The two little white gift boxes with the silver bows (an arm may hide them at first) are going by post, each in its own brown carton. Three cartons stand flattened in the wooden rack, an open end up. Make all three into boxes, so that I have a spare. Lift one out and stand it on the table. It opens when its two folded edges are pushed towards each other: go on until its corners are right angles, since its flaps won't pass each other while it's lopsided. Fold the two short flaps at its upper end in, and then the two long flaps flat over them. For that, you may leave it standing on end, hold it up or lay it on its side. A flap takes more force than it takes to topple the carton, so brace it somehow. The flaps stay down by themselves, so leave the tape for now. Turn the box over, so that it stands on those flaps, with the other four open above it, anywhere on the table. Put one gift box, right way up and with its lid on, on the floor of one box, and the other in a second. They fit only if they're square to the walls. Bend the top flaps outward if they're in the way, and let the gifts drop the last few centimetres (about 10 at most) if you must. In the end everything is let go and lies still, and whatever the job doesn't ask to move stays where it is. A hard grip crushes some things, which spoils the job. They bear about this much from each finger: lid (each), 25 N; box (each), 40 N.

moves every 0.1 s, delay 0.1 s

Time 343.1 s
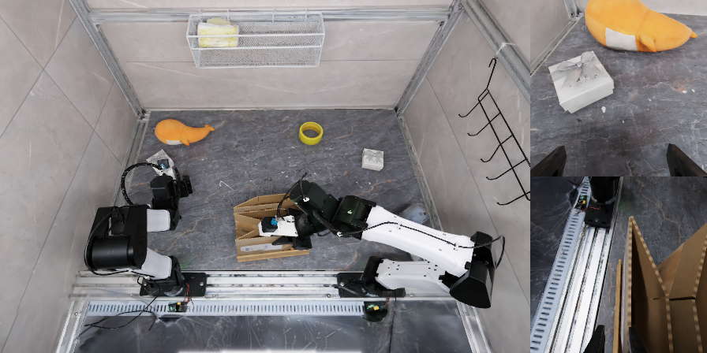C559 R502688311432573491486499599020 L415719381480547586598502521079

R482508509504504502500 L500500500500500500492
R488503509504504502500 L500500500500500500492
R493499509504503502500 L500500500500500500492
R497498509503503501500 L500500500500500500492
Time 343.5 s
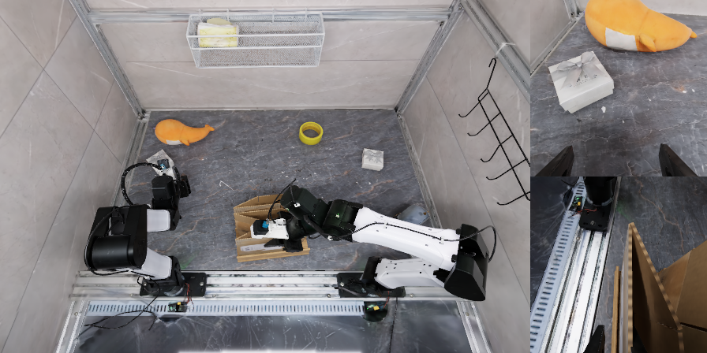C559 R498690312431572492486497599020 L415719381480547586598502521067

R499499507503503501500 L500500500500500500492
R499500507503503500495 L500500500500500500492
R499501507503503500495 L500500500500500500492
R500499506502502500492 L500500500500500500492
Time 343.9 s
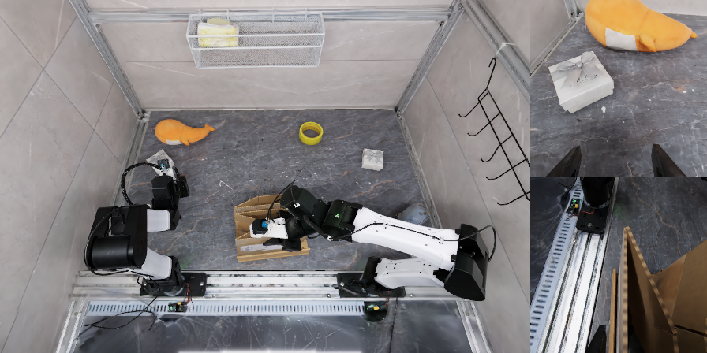C559 R498690312430571494487496599017 L415719381480547586598502521056

R500499504501501500494 L500500500500500500492
R500489502501501500495 L500500500500500500492
R500477501501500500495 L500500500500500500492
R500457501500500501495 L500500500500500500492
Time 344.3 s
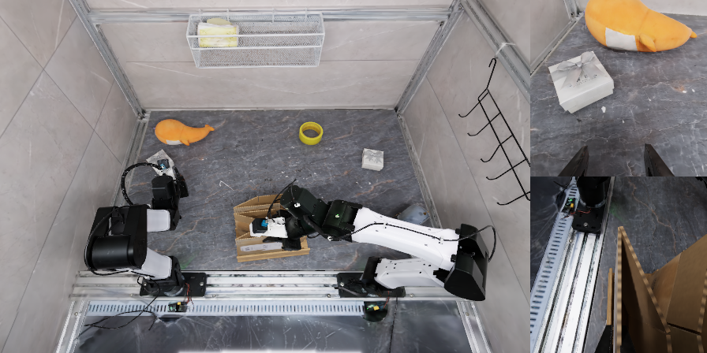C559 R498689313431572496489495599003 L415719381480547586598502521042

R500441500 L500500500500500500492
R501429496499500507500 L500500500500500500492
R504425491497499511500 L500500500500500500492
R507424488495499514500 L500500500500500500492
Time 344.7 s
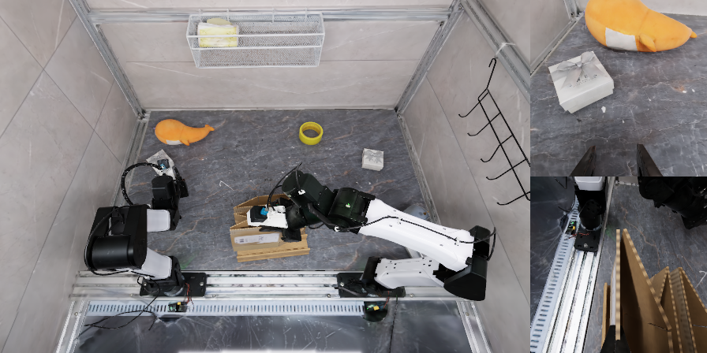C559 R496668314425566498490492599002 L415719381480547586598502521030

R507417485495498517500 L500500500500500500492
R506411488495498518500 L500500500500500500492
R505410489495498518500 L500500500500500500492
R504416502495502516500 L500500500500500500492
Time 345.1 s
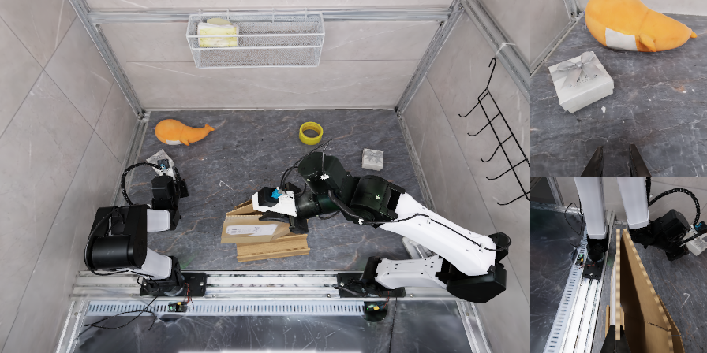C559 R497641312414551497492491599002 L415719381480547586598502521018

R502426513495506513500 L500500500500500500492
R499454540495516507500 L507492496500503503494
R498477559496524503500 L513484493500506507495
R499495574496530501500 L526467485500511514495
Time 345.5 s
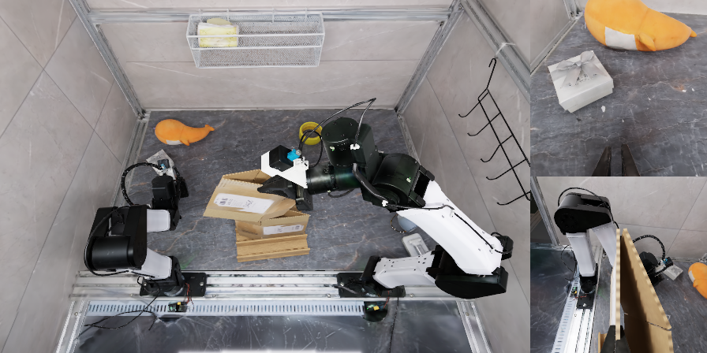C559 R496622322409540508506493600002 L416717380481547586598504519007

R498498582498534501500 L534457479500514520495
R498496585500535501500 L540453472498517525500
R498493585502535502500 L539456468495517529500
R501502580501532500500 L538456468493517532500
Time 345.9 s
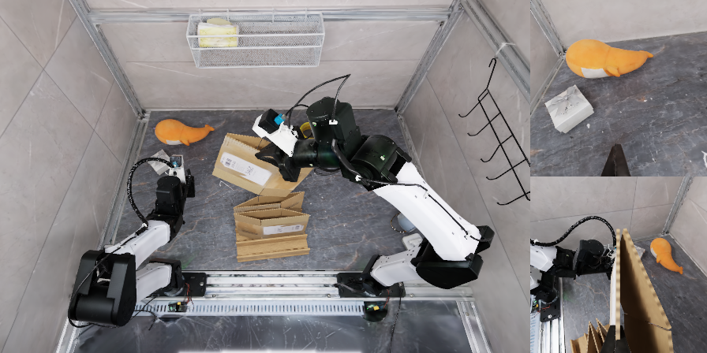C559 R494628347419547536539497592002 L431699374492538592598522500000

R503514575499530498500 L537453469494516533500
R504526567496526495500 L536452468494516534500
R504533561495523493500 L534454467494515535500
R503536557494520492500 L534454468495515536500
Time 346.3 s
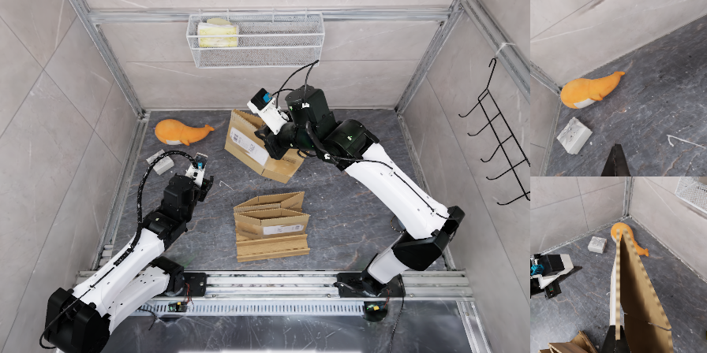C559 R494638366433554551559498580002 L447682367502536593587545481000

R504538555493519492500 L534454470497514536500
R505538551492518492500 L541464475498513535500
R507538547492518491500 L547473481499512534500
R507529536494514493500 L554487488500511531500
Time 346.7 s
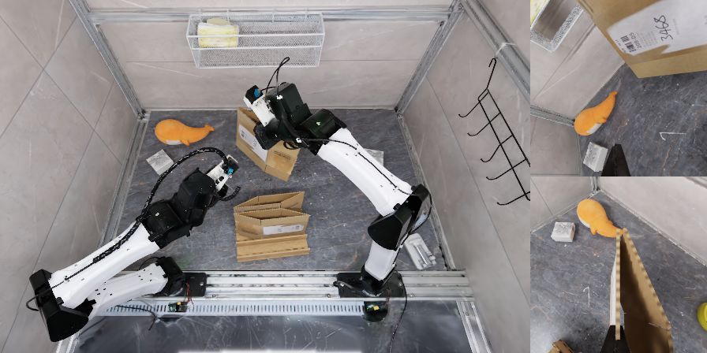C559 R493656385452568556574498567002 L468665357514538591560570461000

R507519527496511494500 L559496495502509528500
R508506515498507497500 L561500499503509524500
R507496509500505499500 L565496501504509520500
R507493505501503500500 L562493502504509516500
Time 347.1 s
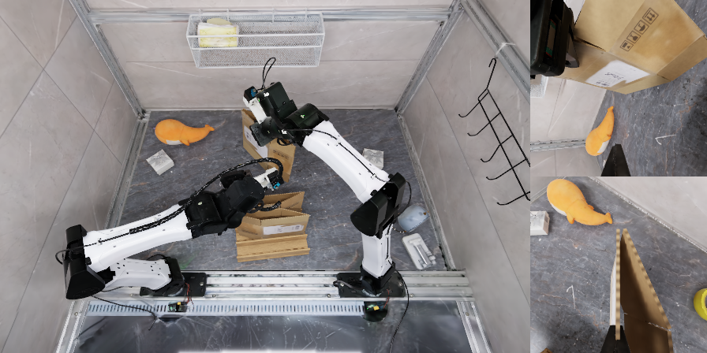C559 R493662390460573556579497561002 L492669355515544588531583453000

R505493504 L559492501504508514500
R505493504 L543492501504506511500
R505493505 L531492501504504509500
R504494504 L513492501503502506500
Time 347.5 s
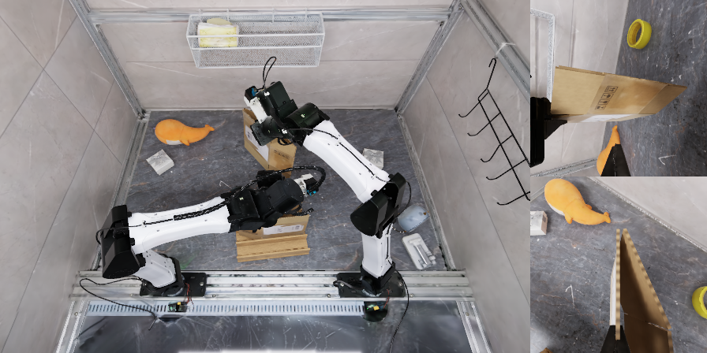C559 R494661391460572556579496561002 L510669355518545587516586452000

R502496503 L504490501503500503500
L499491500
L499491500
R499502500 L499491500
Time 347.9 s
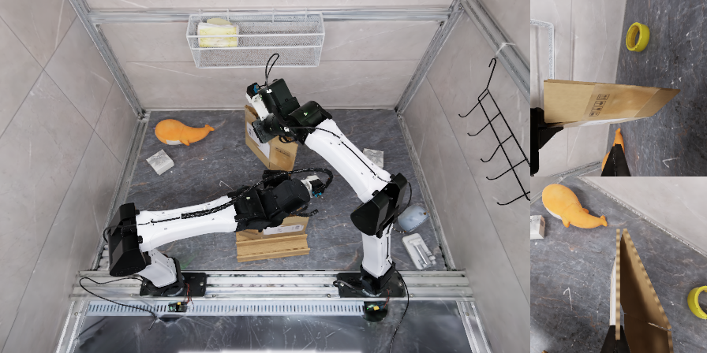C559 R495660392461572558580496560002 L511669355518545588513587453000

R499503500 L499491500
R499502500 L500493500
R499502500 L500495500
R499502500
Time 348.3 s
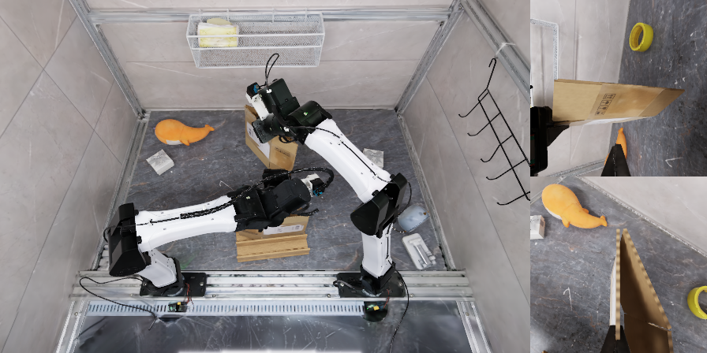C559 R495660392461572557580496560002 L511667355517543588514588454000

hold
hold
hold
hold
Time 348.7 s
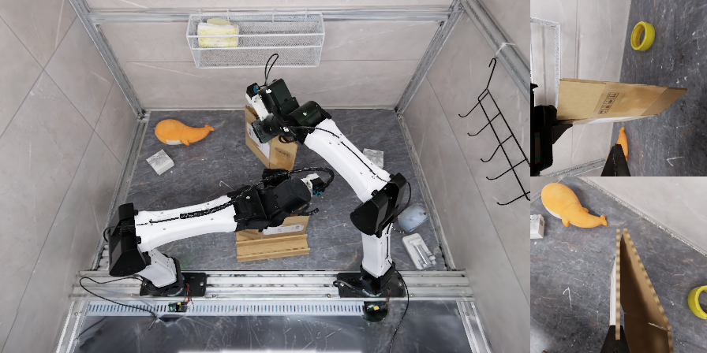C559 R495660392461572557580496560002 L511667355517543589513588455000

L502506510
L504511520
L507517531
L509521538
L512519534499502498500
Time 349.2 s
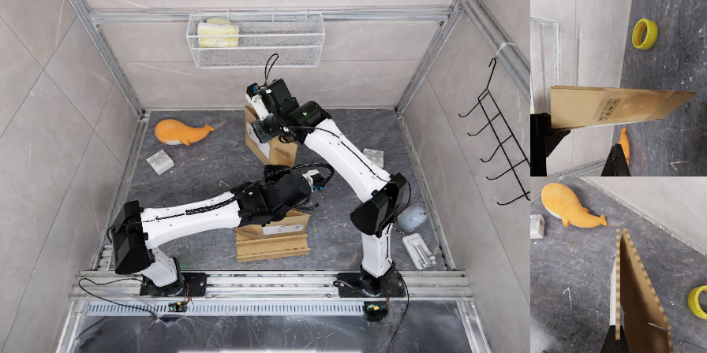C559 R495660392461572557580496560002 L511670363514543589513589455000

L515515527499503498500
R500500499498500503500 L516509520499504498500
R499500499497500505500 L516503517500504497500
R499500499495500507500 L513498517500503495500
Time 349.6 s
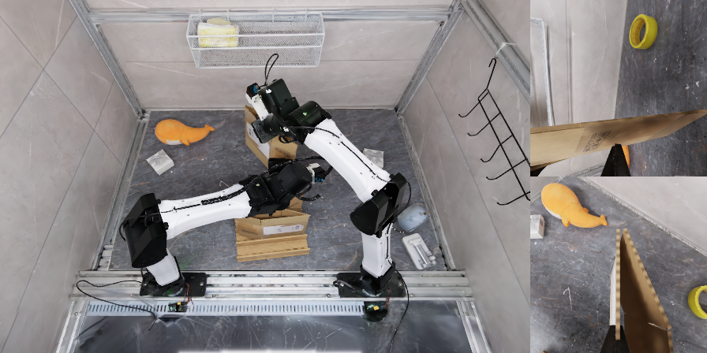C559 R495661392461572557580497559002 L514675370514545588510588454000

R500500500494500509500 L510498516500502495500
R499499499493500510500 L507500516500502495500
R498500497493499510500 L505502516501502496500
R496499496493499511500 L503502515501502496500
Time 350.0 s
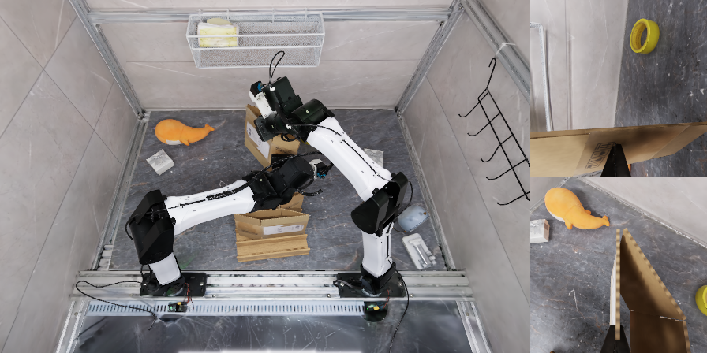C559 R496661393457572554581505558002 L516676374515545588511588454000

R496498495493499511500 L502503515500501496500
R497496495493499511500 L501505514500501496500
R497493495493499512500 L500507513500501497500
R498493495493498512500 L498507513500502497500
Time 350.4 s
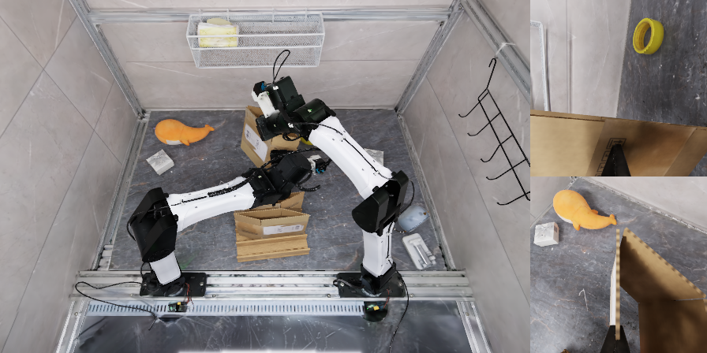C559 R495662393451572550581515557002 L515676377515544588512588454000

R498493494493498512500 L496508513500502497500
R497493493493498512500 L494510512
R497491492494498512500 L492511512
R498489493496498509500 L494509508
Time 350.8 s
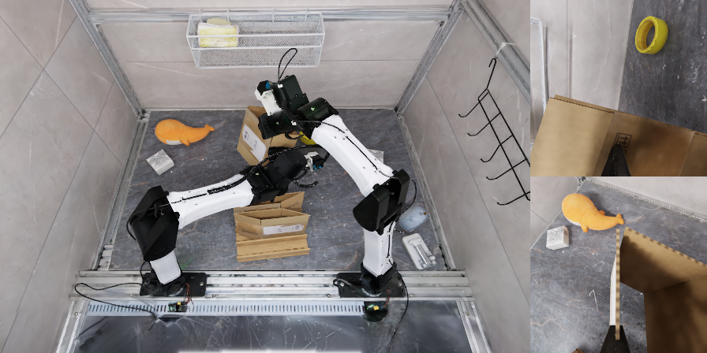C559 R495664394445571545579526555002 L514678381516544588512588454000

R499487493498498507500 L497506505
R499486493500498506500 L499503503
R500486493500499505500 L500503502
R500486494501499504500 L499503502
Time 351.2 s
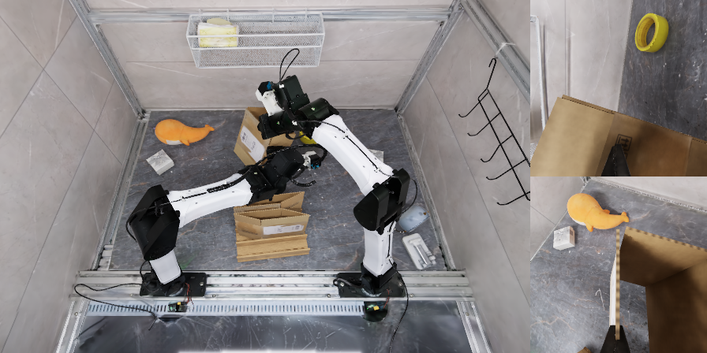C559 R494664393443571542578530555002 L513678382516544588512588454000

R501486495501499504500 L499504502
R501487496501499503500 L498503502
R501492497
L499498500
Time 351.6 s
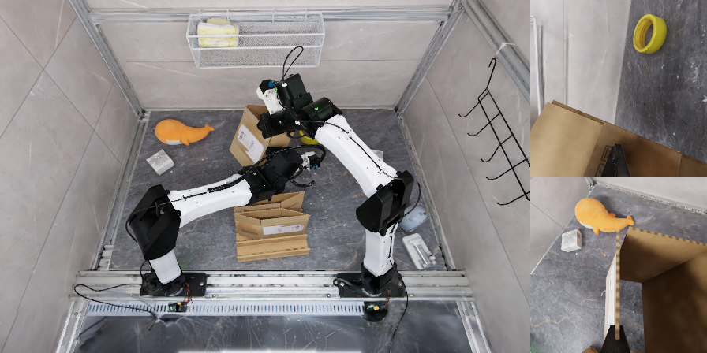C559 R495660392440568542576533556002 L513680382518544588513588454000

R500502500 L500497499
R500503501 L499497499
R501503501 L499497499
R501503501 L499497499
R500503501 L500497499
R500503501 L500497499
R501503501 L500497499
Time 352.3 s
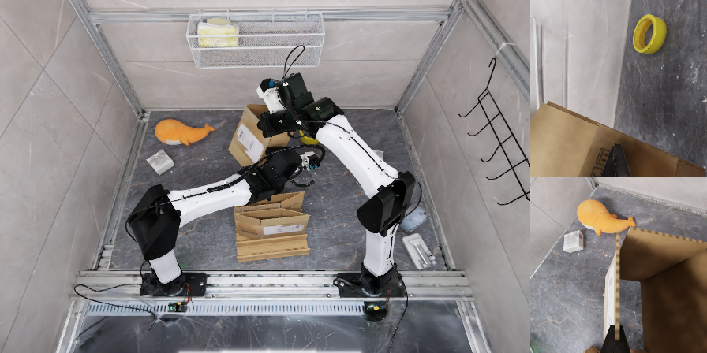C559 R495660392440568542576533556002 L513680382518544588513588454000

R500503501 L500498499
R500503501
R500502501
R500503501
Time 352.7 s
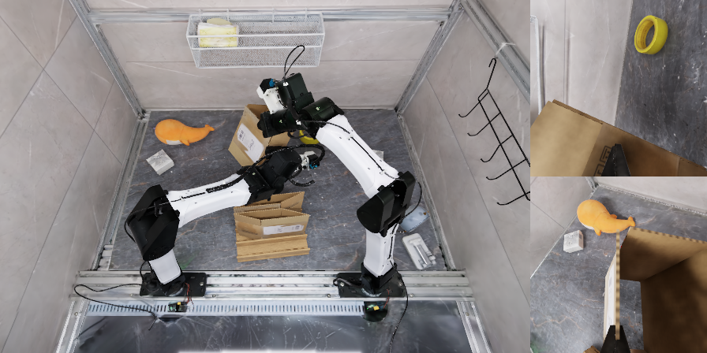C559 R495660392440568542576533556002 L513679382518544588513588454000

R500502501
R500502501 L499501502
R500502501 L498501505
R500502501 L498501504
R500502501 L498501504
R500502501 L499501503
L499501503
L500498493
L501495484
L490485472
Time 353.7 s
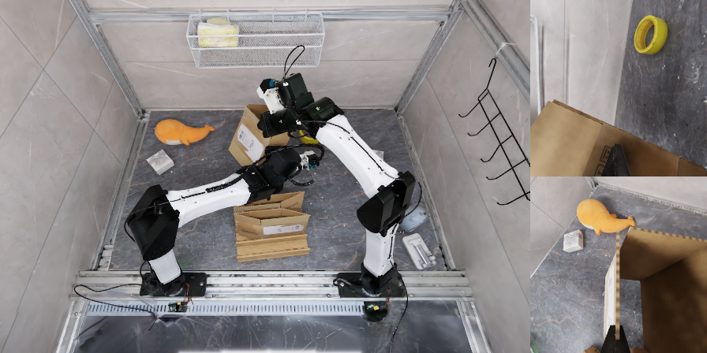C559 R495660391440568542576533556002 L512679382518544588513588454000

L477477464
L459469461498499500500
R500498501 L447466462497498500500
R504503503502497499500 L441481470489503496500
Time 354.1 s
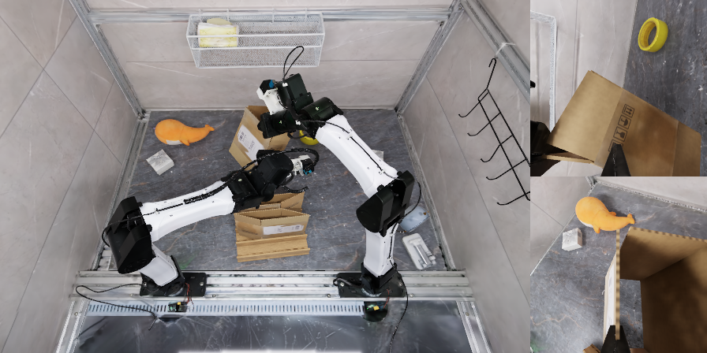C559 R495661391440569542576533555002 L503666371521541589516588455000

R509508506503493499500 L441498476481509493500
R516516510505488497500 L447518485473514490500
R519524510506483496500 L457529487469519487500
R519527509507479496500 L469535484466523485500
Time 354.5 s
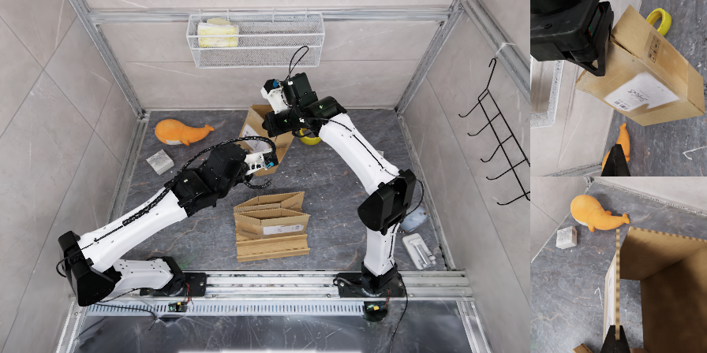C559 R501665395441570540575529560002 L480660368531549581526578443000

R516525508508475497500 L476536480465527483500
R515526507508474497500 L485535485465530481500
R514528507508473497500 L493533491466531478500
R515532505507473496500 L510535511468531476500
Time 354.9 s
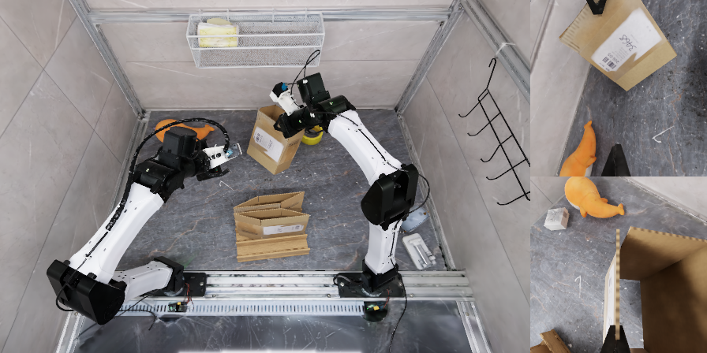C559 R508671400438570535566522572002 L467668369548563561528555422000

R515532504506472496500 L522535528471530475500
R510532494504475497500 L529534540474527475500
R505527487503477499500 L530531545477524476500
R493518473504483500500 L526524542480521478500
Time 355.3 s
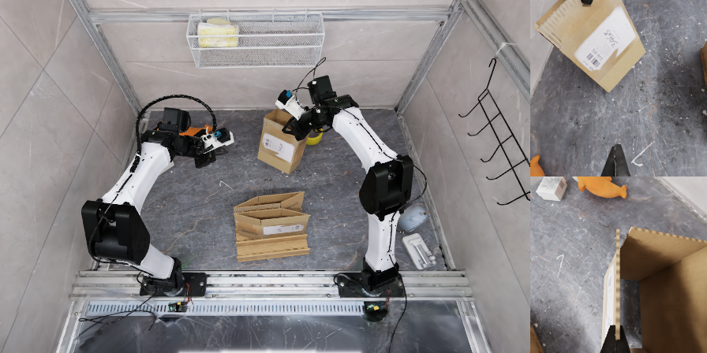C559 R516683404436573526550513586002 L470685386572564525516520403000

R485515464504488500500 L522520538482518479500
R482508458507492500500 L517514523484514483500
R480499458511495498500 L514511511485511486500
R482496463513497497500 L510505497488507489500
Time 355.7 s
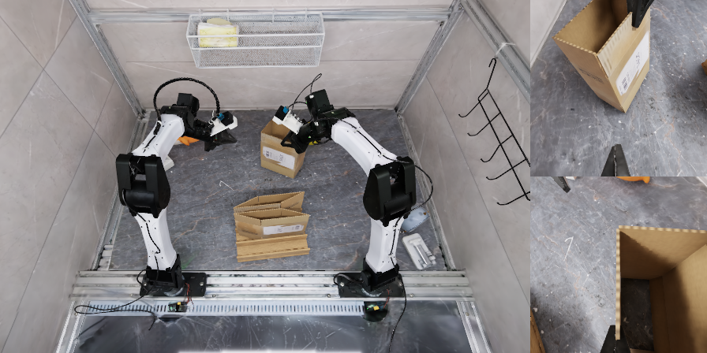C559 R512690393436574521542510590002 L474692401583556508505508400000

R483493469514498497500 L507501492490505492500
R486494476512500498500 L505501489491503494500
R489495481510500499500 L504502492492502495500
R494495489507501500500 L504503494493502495500
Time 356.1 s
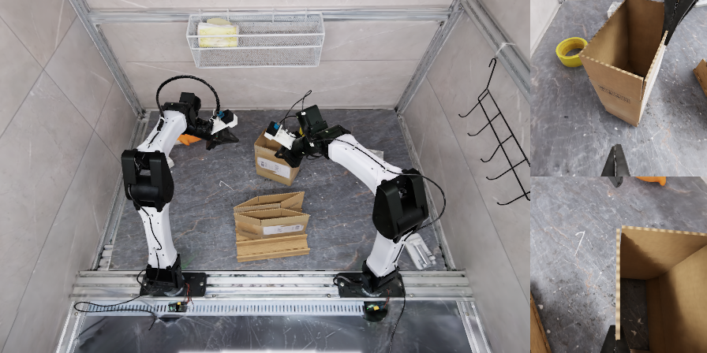C559 R507691384438574528539499592002 L475691400584553505502505400000

R497494493504501501500 L504503494493502495500
R498494495 L503504496494502496500
R499494493 L501504497495501498500
R499495492 L500503498497500499500
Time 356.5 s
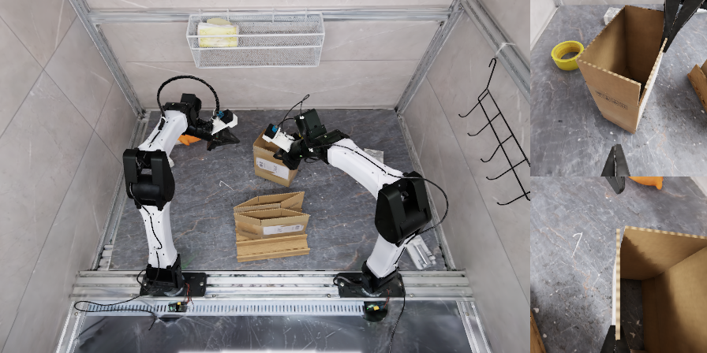C559 R507690385439573531541496591002 L476692399586550501501500400000

R498495491
R498495492
R498495495
R499497498
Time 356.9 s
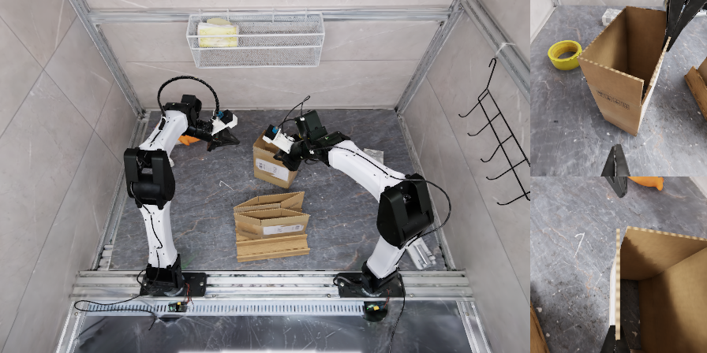C559 R507689383438572531541495591002 L476692399587550500501499400000

hold
hold
hold
R497503494
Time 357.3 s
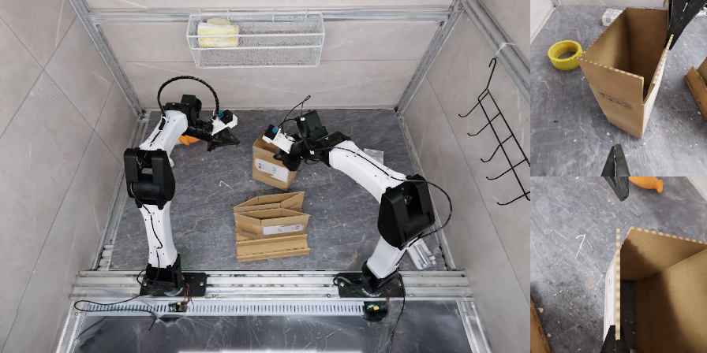C559 R507689383438572531541495591002 L476692399587550500501499400000

R494506488
R493507485
R493507486
R496503494
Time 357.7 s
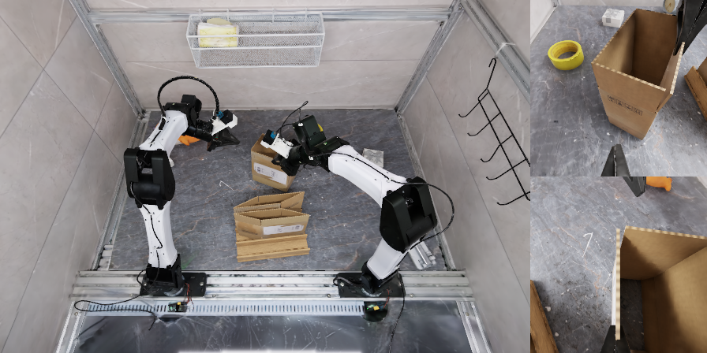C559 R505691378438572530539496592002 L476692399587550500501499400000

R499501499
R500501502
R500501502
R500501501500501499520
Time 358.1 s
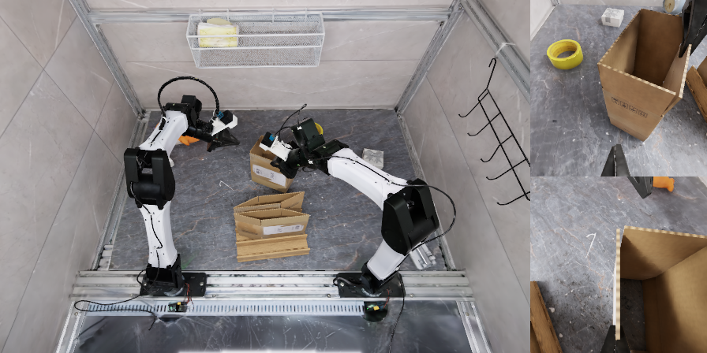C559 R504691377437572530540496592002 L476692398587550500501498400000

R499501500500501499519
R499501499500501499513
R500501499
R507494496
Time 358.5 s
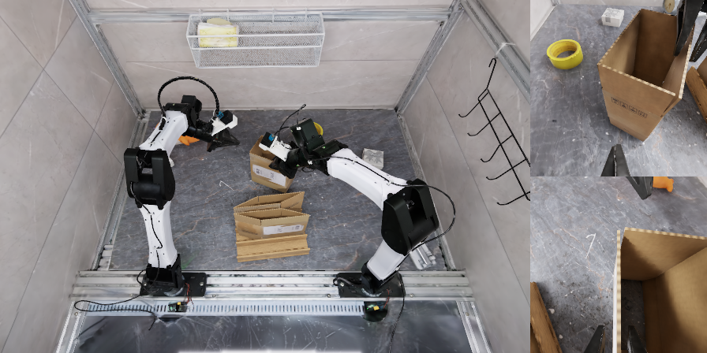C559 R504691377438572531540496591019 L476692398587550500501498400000

R515487493
R523477488
R529473484
R539480496503499497510
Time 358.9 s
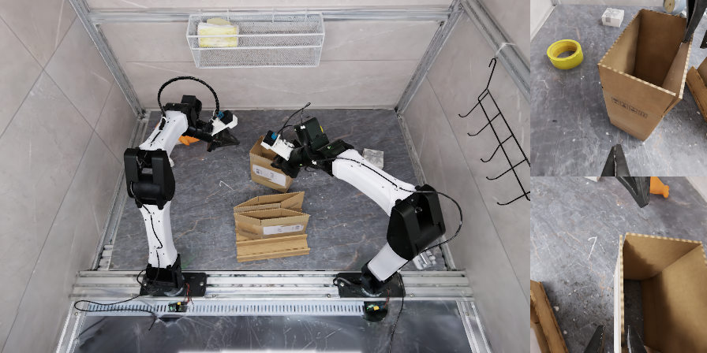C559 R508684375437570534542494591020 L476692399587550500501498400000

R544488507507498496510
R546498520512497495517
R546505525514496495513
R544507529517494495519
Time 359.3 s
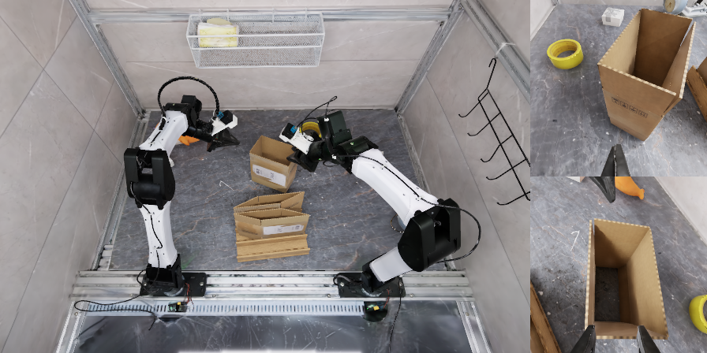C559 R523680380441568543544483588040 L476692399587550500501498400000

R541503533520493496512
R527512528518493497510 L504506495
R514523521515493498500 L507513490
R501535513509493499500 L511520485
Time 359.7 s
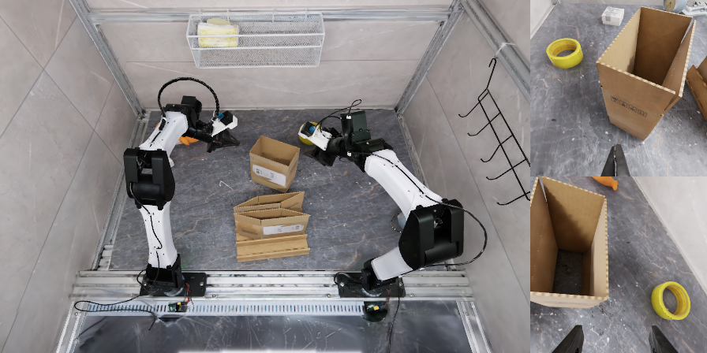C559 R535684388443563553542467585056 L476695397587550500502497400000

R494541510505494499500 L514522486
R492537510503496500500 L516520488504501499500
R493532508502497500500 L516517492504501499500
R495519506502498500500 L511509499505500499500
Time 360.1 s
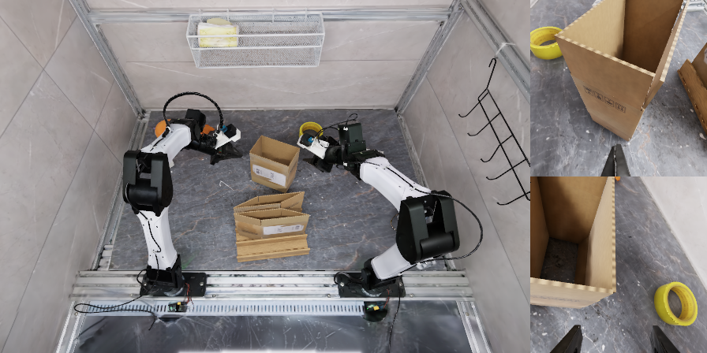C559 R534695390442562553540465585056 L479703390586550499501495400000

R495510505502498500500 L507502503504500500500
R497507503 L505497505504500500500
R498509502 L504496504503501500500
R499511500 L504497502
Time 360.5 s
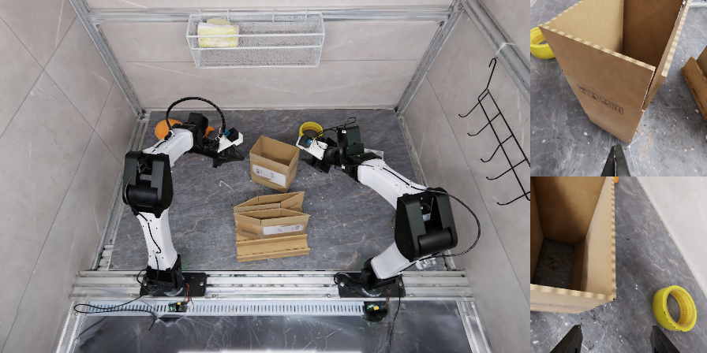C559 R534695391441560555539462584056 L479704390586550501502497400000

R499512499498498499500 L504497501
R499511499497498499500 L504497502
R499509499 L503497502
R499504499 L502497503
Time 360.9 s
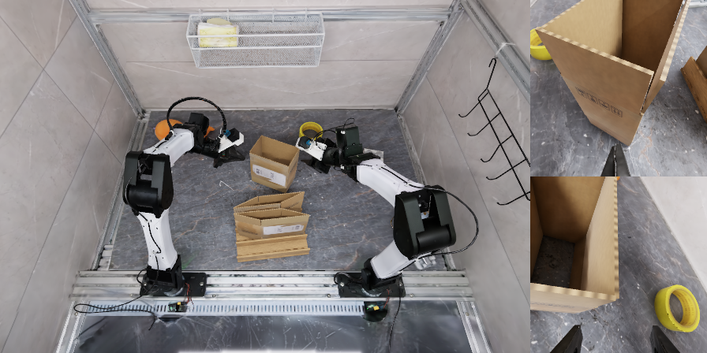C559 R533698391441561553538463585056 L480704390586550500501498400000

L500498502
hold
hold
hold
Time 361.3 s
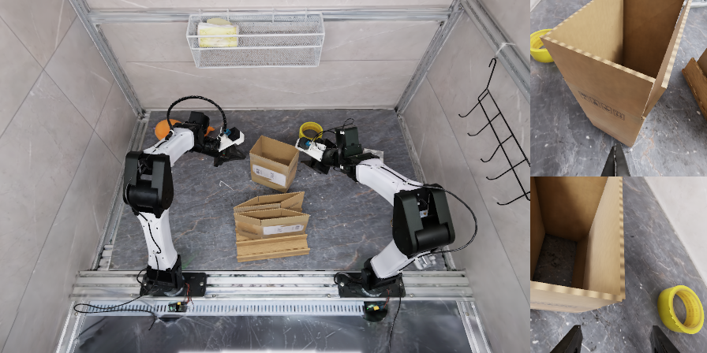C559 R533698391441561552538463585056 L480703391586550501501499400000

hold
R500498501
R500497501
R500497502
